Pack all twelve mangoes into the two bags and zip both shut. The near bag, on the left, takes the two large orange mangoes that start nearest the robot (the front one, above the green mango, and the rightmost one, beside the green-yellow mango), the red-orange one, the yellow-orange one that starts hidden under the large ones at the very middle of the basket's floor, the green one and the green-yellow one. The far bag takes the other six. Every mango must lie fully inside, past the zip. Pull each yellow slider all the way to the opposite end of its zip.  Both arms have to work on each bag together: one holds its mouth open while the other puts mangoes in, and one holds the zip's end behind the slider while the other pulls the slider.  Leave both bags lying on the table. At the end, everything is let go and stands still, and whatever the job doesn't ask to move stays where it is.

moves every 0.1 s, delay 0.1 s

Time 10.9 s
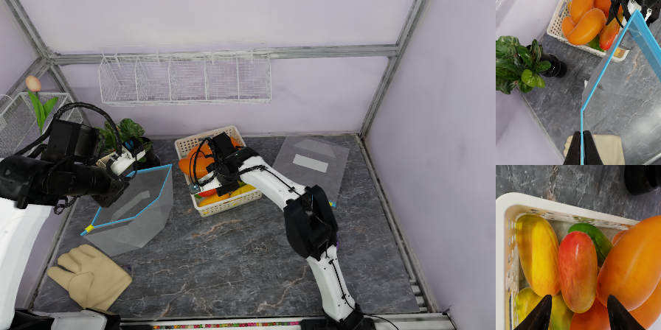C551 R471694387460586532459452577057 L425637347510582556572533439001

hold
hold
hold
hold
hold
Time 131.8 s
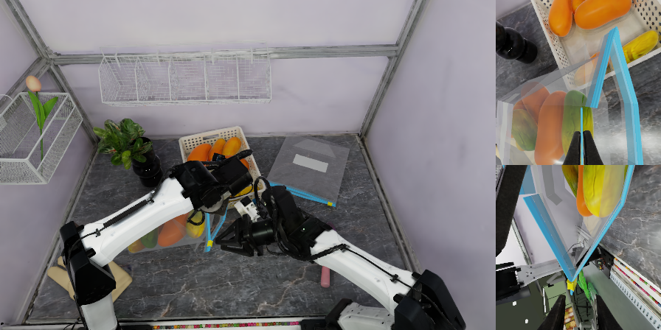C551 R480667322406533491534594492031 L470666354480583552595530488001

R486500503500502503500
R487506502499503501500
R490509504498503500500
R490511505498504499500
R489511506498504498500
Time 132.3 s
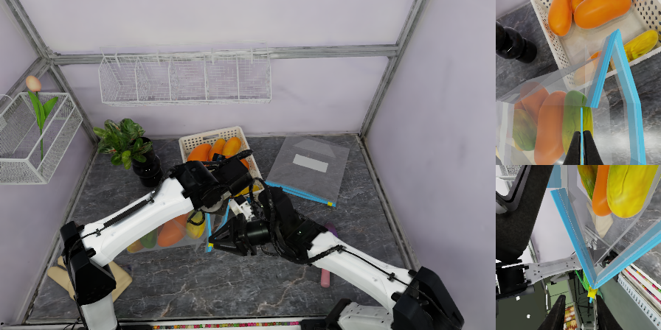C551 R476665321405529490530595493031 L470666354481583552595530488001

R489511505498504498500
R492510505499503498469
R495508506499503499469
R496508506499503499490
R496508505499503498500
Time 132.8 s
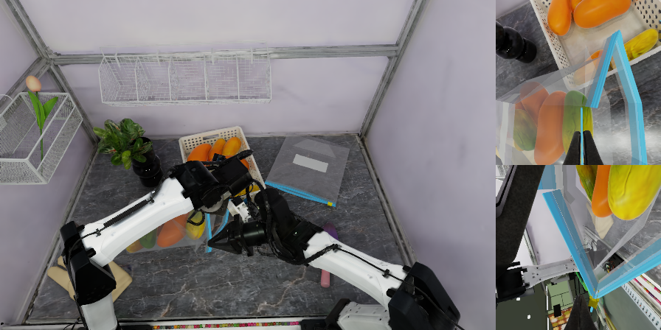C551 R474666321405529490530595493000 L470666354481583552595530487001

R497509505499503498500
R498508504498503498500
R499505502
R499503501
hold
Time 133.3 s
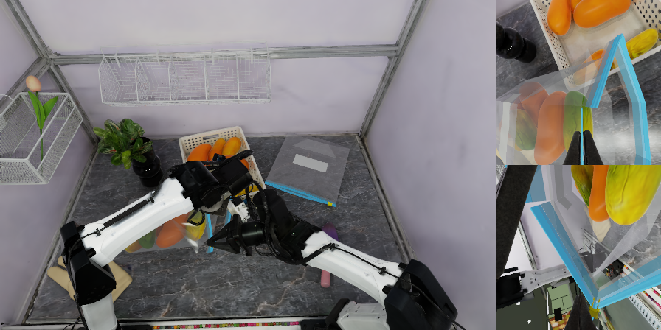C551 R473668322405531493531595491000 L470666354481583552595530487001

hold
hold
hold
hold
hold
